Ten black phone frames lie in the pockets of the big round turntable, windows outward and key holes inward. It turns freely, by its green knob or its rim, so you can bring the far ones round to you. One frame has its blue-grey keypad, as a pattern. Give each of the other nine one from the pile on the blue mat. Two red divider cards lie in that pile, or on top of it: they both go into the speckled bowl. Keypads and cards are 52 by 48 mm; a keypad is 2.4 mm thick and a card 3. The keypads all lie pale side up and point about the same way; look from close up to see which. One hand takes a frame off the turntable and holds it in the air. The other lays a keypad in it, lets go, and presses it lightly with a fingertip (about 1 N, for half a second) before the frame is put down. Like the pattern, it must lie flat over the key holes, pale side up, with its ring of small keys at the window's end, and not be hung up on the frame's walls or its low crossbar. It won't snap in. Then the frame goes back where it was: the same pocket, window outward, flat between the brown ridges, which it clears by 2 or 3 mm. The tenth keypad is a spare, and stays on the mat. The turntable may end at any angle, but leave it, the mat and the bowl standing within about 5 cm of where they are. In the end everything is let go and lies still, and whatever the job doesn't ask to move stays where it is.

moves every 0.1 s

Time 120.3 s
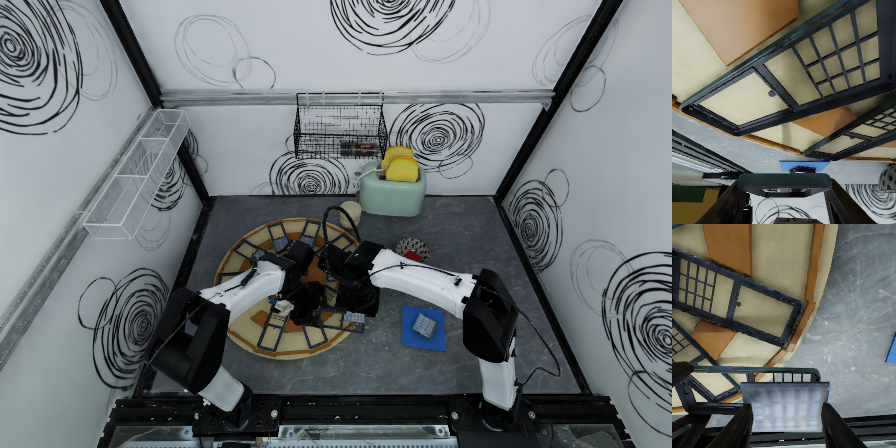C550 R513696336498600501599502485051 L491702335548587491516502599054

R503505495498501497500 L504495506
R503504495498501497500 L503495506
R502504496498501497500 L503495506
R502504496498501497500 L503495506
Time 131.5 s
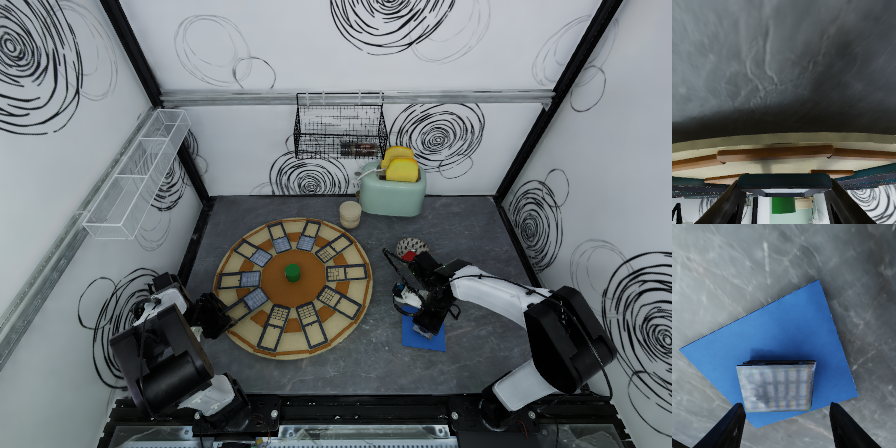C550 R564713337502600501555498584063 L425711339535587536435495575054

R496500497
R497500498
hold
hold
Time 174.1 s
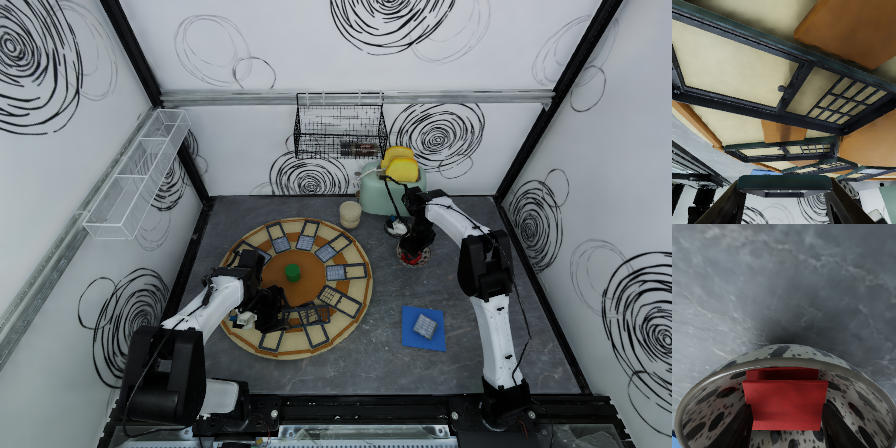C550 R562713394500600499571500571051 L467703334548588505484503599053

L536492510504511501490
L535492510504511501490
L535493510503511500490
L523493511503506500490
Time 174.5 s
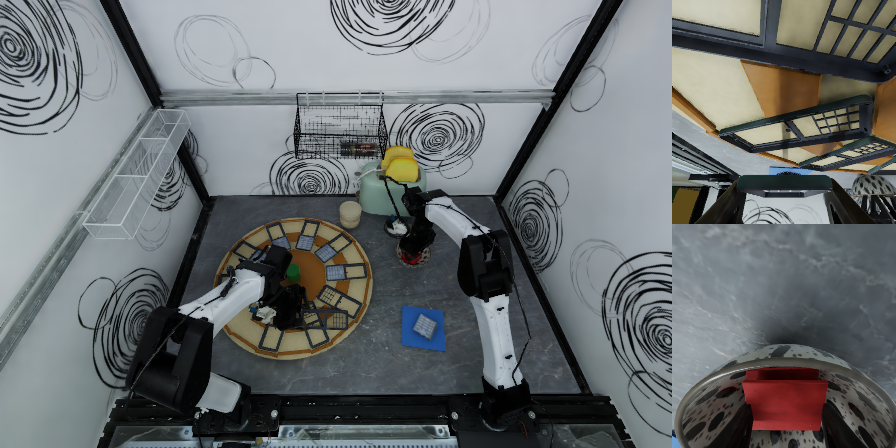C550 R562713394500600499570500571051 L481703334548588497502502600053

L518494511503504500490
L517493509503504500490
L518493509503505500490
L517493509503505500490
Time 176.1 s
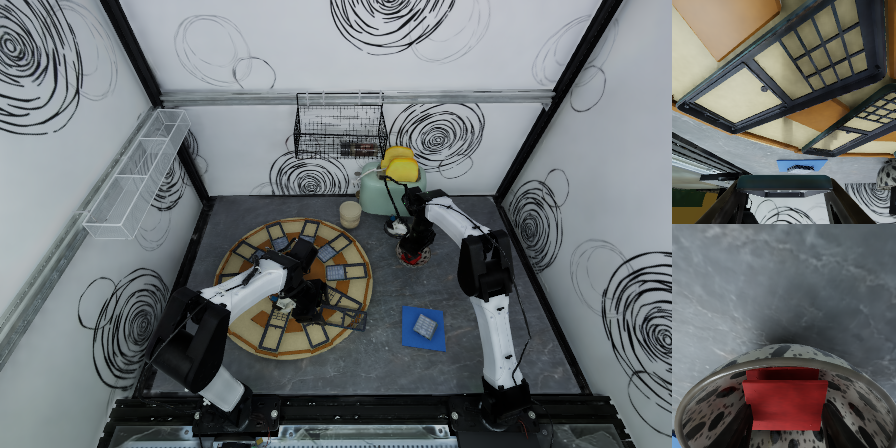C550 R562713394500600499570500571051 L492701337547588493516500599053

hold
R500500500500500500514
R500500500500500500508
hold
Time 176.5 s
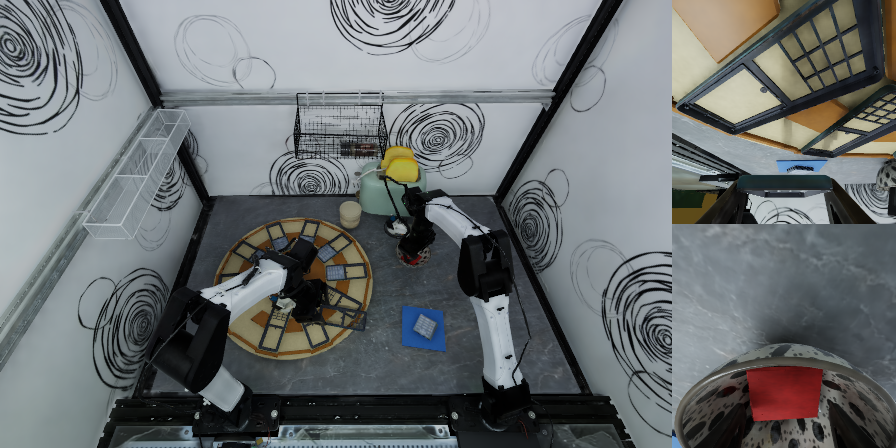C550 R562713394500600499570501571060 L492701337547588493516500599054

hold
hold
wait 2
R500486500
R500472500
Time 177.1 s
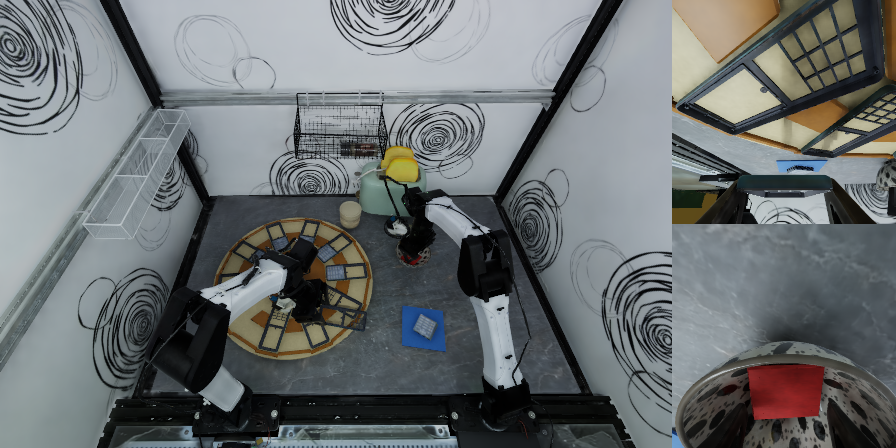C550 R562713393500600499570501571059 L492701337547588493516500599054

R499459501
R499452503
R500461500
R501472496
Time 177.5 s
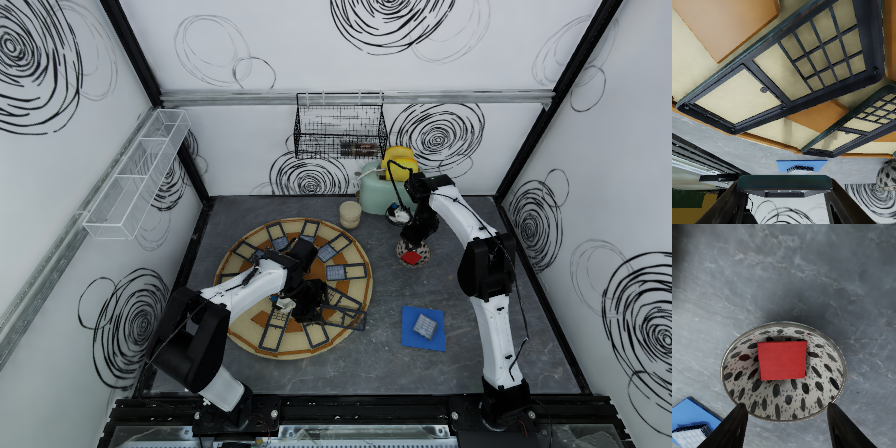C550 R562699395499600502570499571059 L492701337547588493516500599054

R502487484497499499506
R502497475497498499506
R502500463498497499500
R499488464504495501500
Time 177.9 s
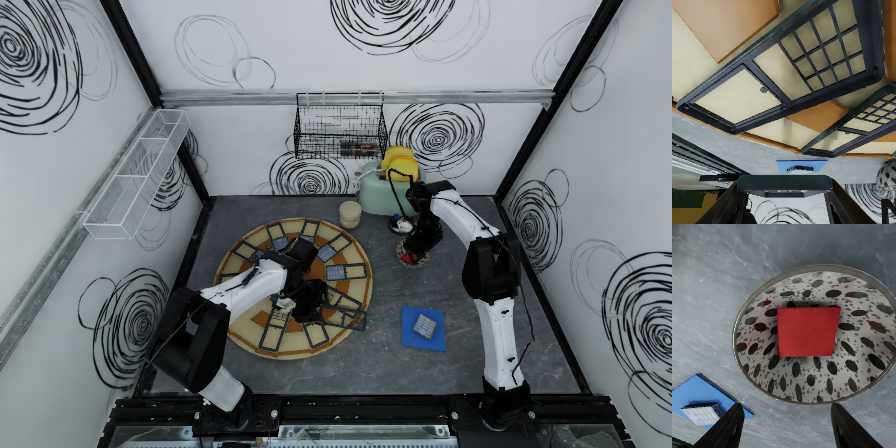C550 R565702383503599490570505571064 L492701337547588493516500599054

R495479474510495503500
R491480476511494503500
R491486474510493503500
R493491473508494502500
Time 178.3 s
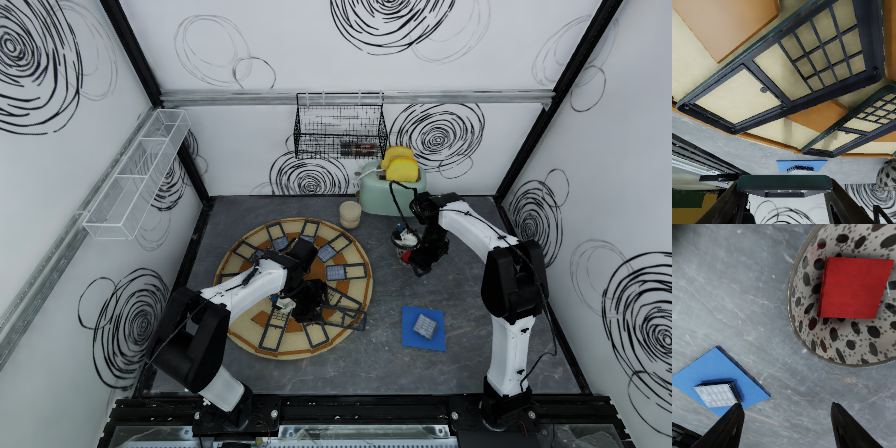C550 R565700370502600493566504575064 L492701337547588493516500599054

R494491471507494502500
R494490472508494503500
R494490473508494503500
R494491471507494503500
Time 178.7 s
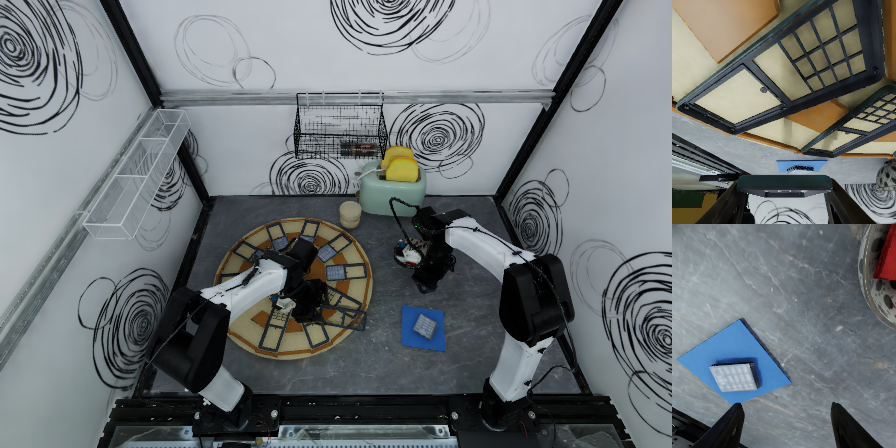C550 R566699358503600494563503578064 L492701337547588493516500599054

R493491469507494503500
R494493470506494502500
R494495468506494502500
R494497468506494503500
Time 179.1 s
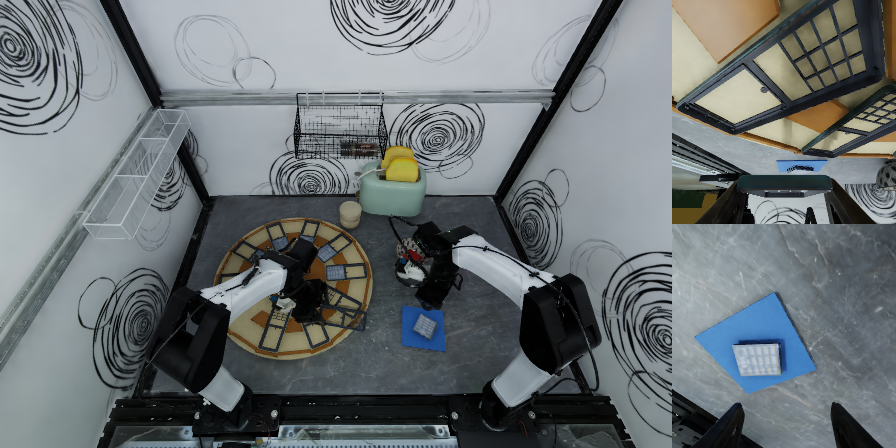C550 R565699345502600495557502582064 L492701337547588493516500599054

R495499470505495502500
R495509479505497503500
R494518490505499503500
R495523496505501503500
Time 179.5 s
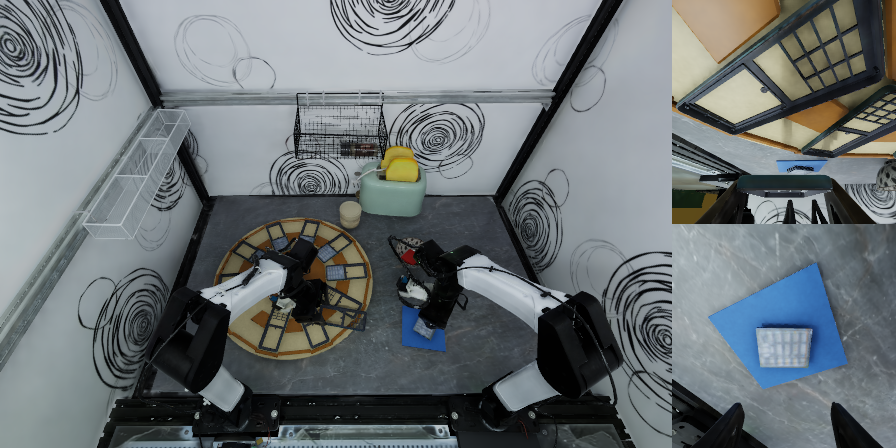C550 R566704335503600495553503584064 L492701337547588493516500599054

R492514503505501503500
R491510508506501503500
R490509510506501503500
R493513507505501503500
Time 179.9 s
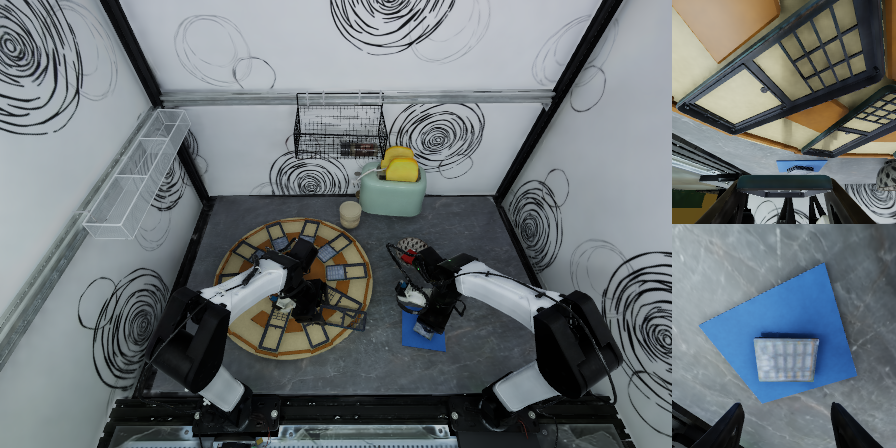C550 R566708335502600497554501584064 L492701337547588493516500599054

R494513505503501502500
R494511506503500502500
R493509507503500502500
R494509506503501502500
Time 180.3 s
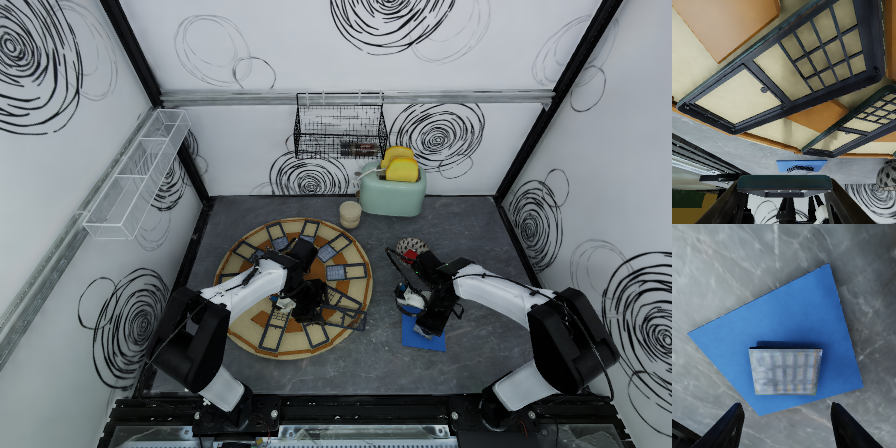C550 R566712336502600498554501584064 L492701337547588493516500599054

R494509505503500502500
R494508504502500502500
R494505505
R494502505
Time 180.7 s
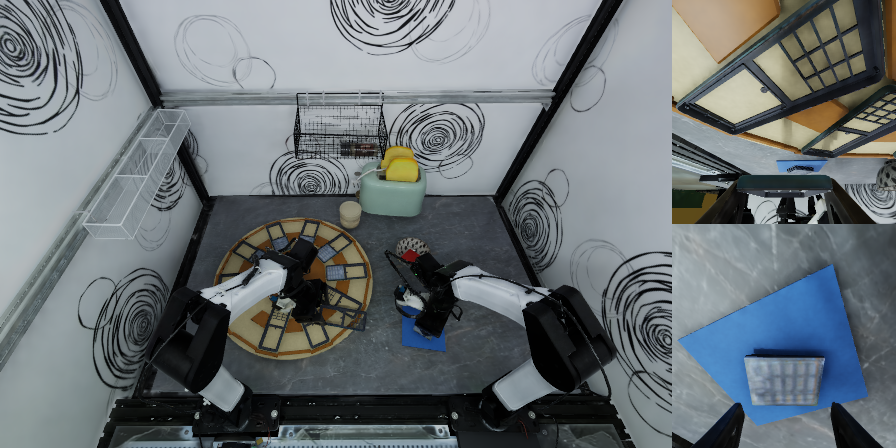C550 R566714336502600498554501584064 L492701337547588493516500599054

R494501504
R495500503
R495500503
R495500502
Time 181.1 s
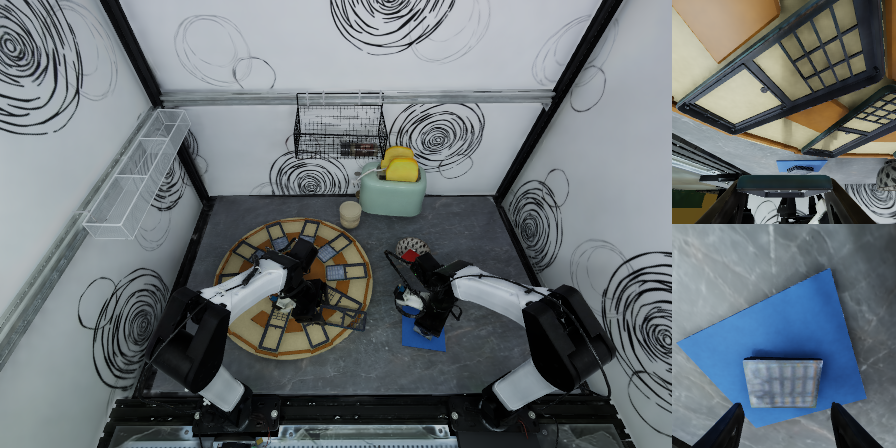C550 R565714336501600499554501584064 L492701337547588493516500599054

R495500502
R496500501
R497500500
hold
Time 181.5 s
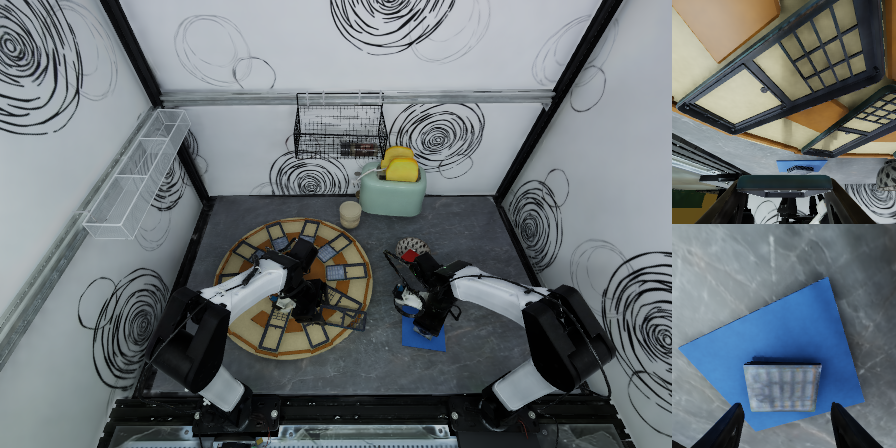C550 R564714337500600500553500585064 L492701337547588493516500599054

hold
hold
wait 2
R500503500
R500506500
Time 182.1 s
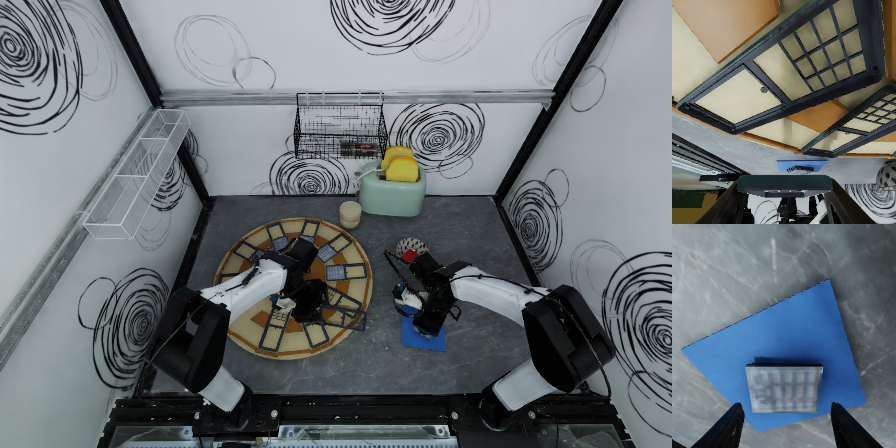C550 R564715337500600499554500584064 L492701337547588493516500599054

R499509499
R499509499
R499507501
R499506502
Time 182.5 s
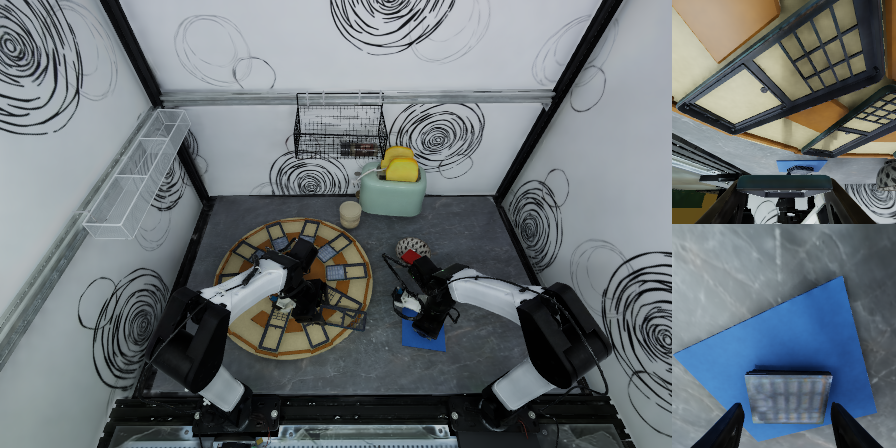C550 R564717336500600499554501584064 L492701337547588493516500599054

R499504502
R500503502
R500501501
hold
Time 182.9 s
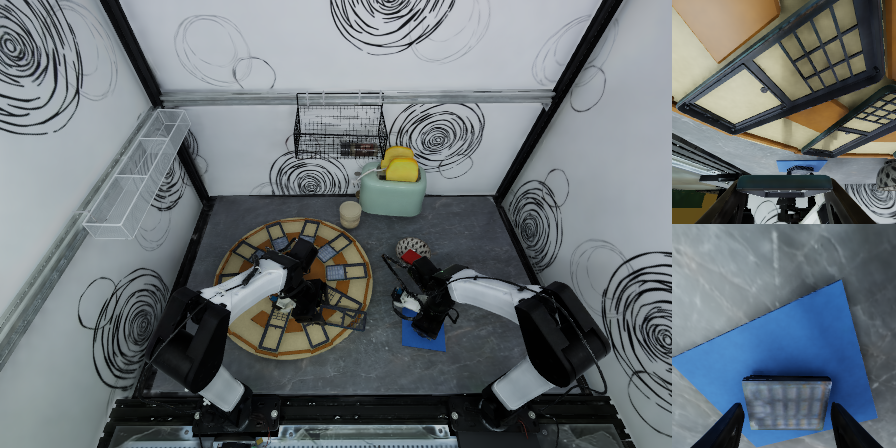C550 R564718336500600499554501584064 L492701337547588493516500599054

R500501501501501500481
R500501501501501500481
R500500500500500499489
R500500500500500499495
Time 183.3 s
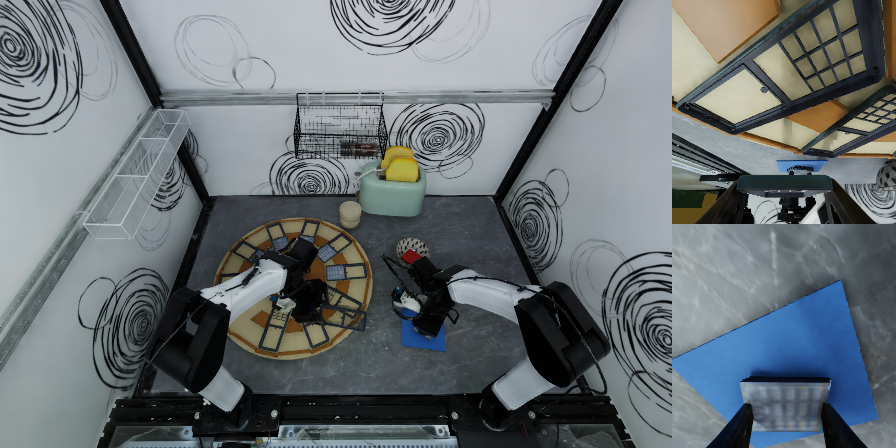C550 R564718336500600500554500584051 L492701337547588493516500599054

R500500500500500499495
R501500501500500499495
R501499501500500499505
hold
R501497501
R501494501
R501488501
R501483501
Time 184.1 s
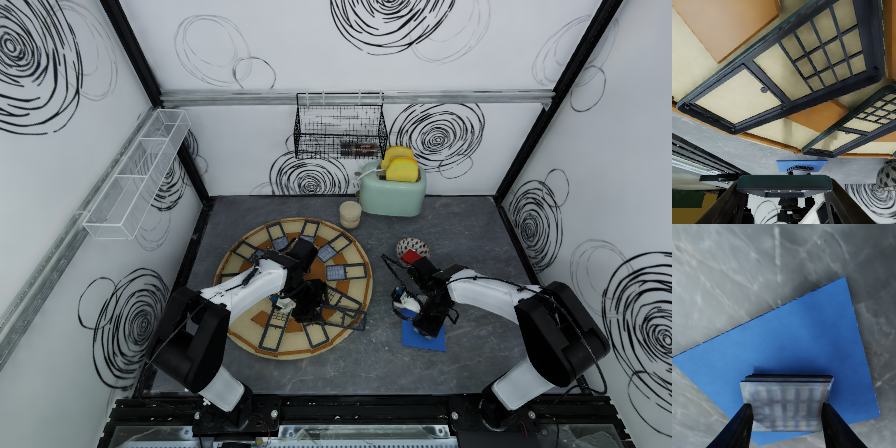C550 R564718336501600498554501584051 L492701337547588493516500599054

R500477502
R500474503
R500478502
R500483502
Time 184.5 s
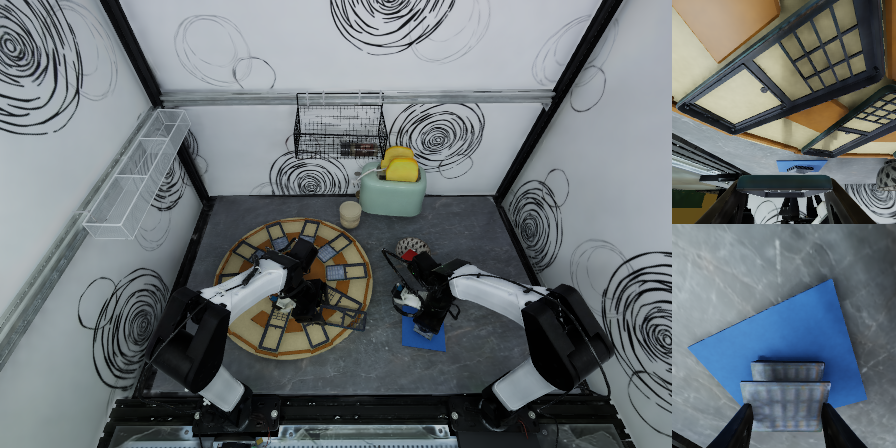C550 R564713336501600498554501584051 L492701337547588493516500599054

R501489501
R500491502
R499491503503500501500
R499491504503500501500
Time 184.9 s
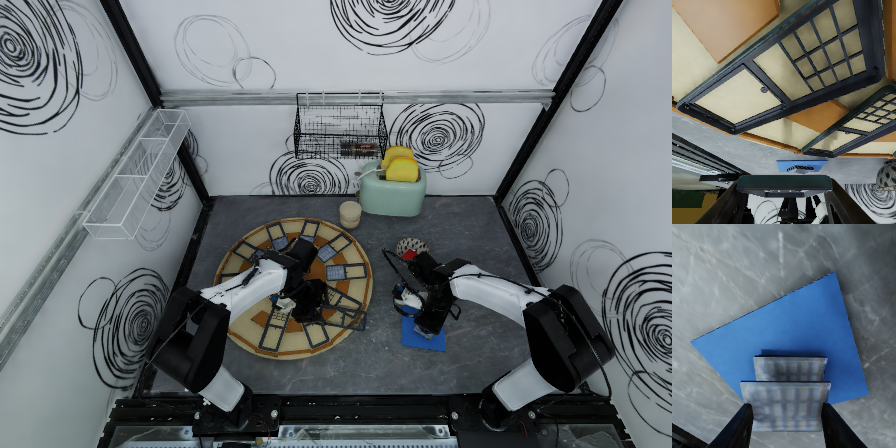C550 R564712335501600497554501584051 L492701337547588493516500599054

R499492504503500501500
R499494503
R500498501
hold
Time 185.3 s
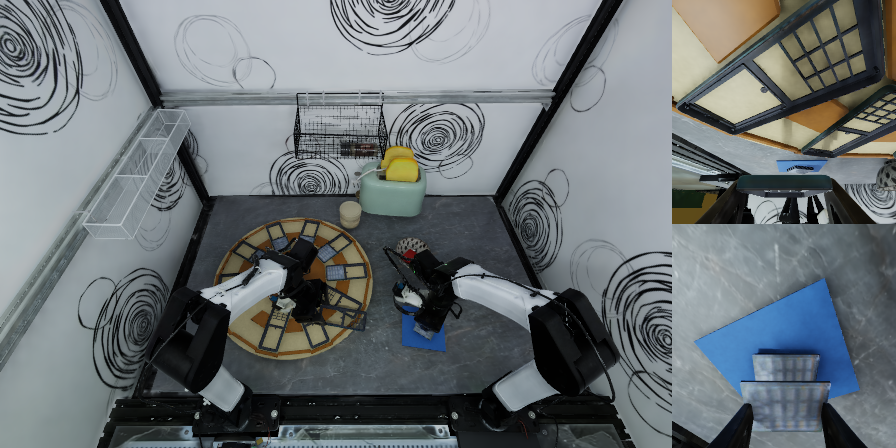C550 R564711336501600500554500584051 L492701337547588493516500599054

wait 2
R491493500
R483485500
R469477499500503501500
R463474498500507500500
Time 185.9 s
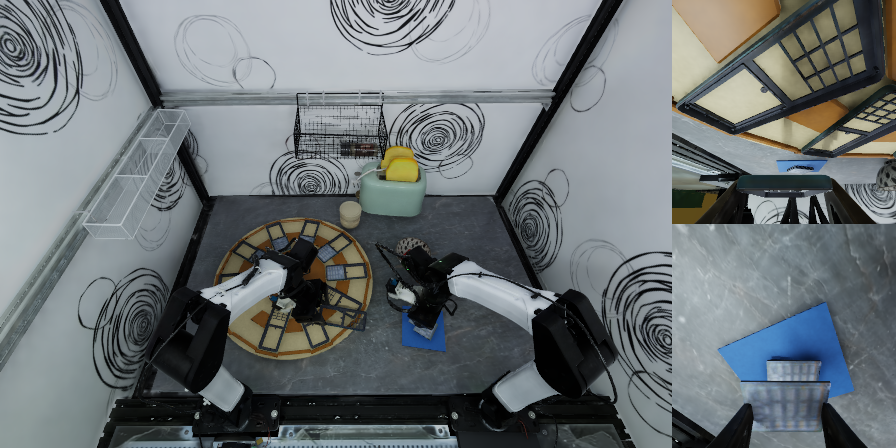C550 R557704337499600503553498585051 L492701337547588493516500599054

R469482495498515499500
R478492493496523498500
R486500492495528497500
R486502493495530497500
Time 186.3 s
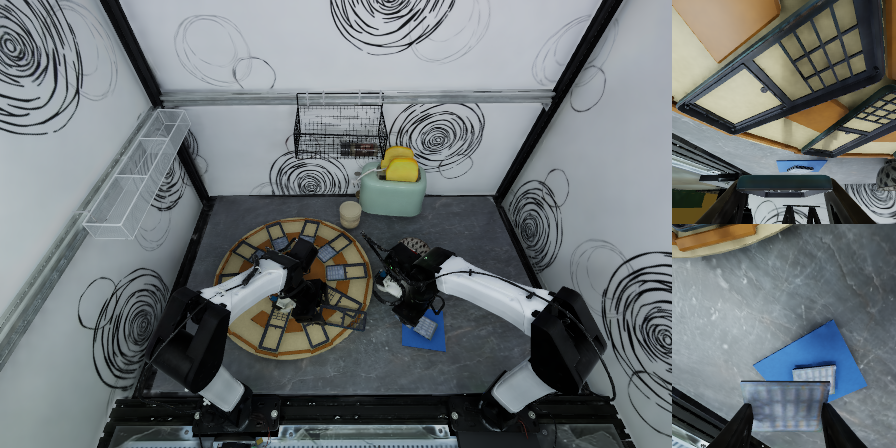C550 R548699336499600502567499574051 L492701337547588493516500599054

R483501495496531498500
R481501497497531499500
R481501497498532499500
R480502497498531499500
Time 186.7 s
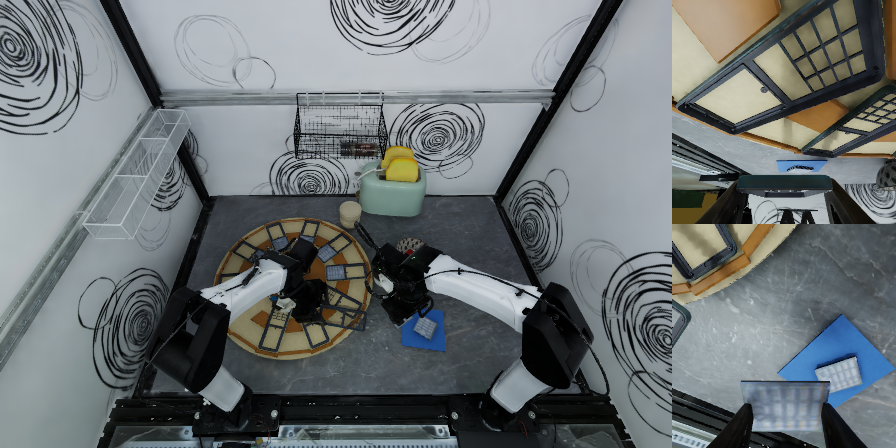C550 R542698335499600502585500553051 L492701337547588493516500599054

R480502497498531499500
R480502498498531499500
R480502498497532499500
R480502498497532499500
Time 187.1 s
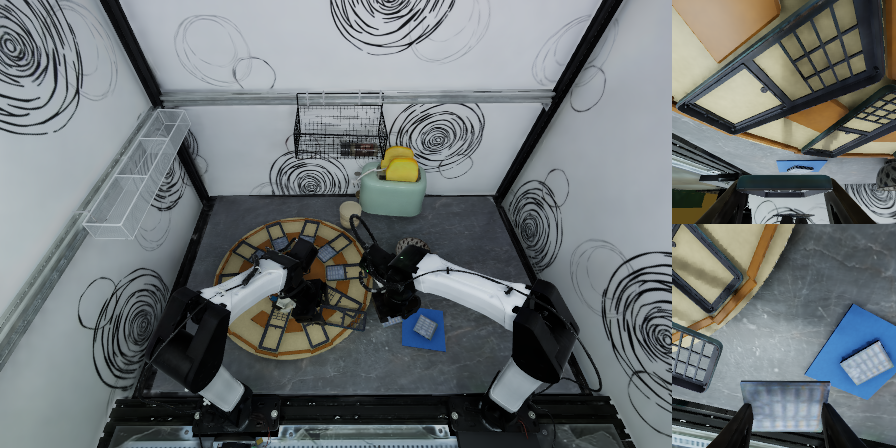C550 R535696334499600502596501527051 L492701337547588493516500599054

R480502497497531498500
R480503496497531498500
R479504497497530498500
R478505498497530498500
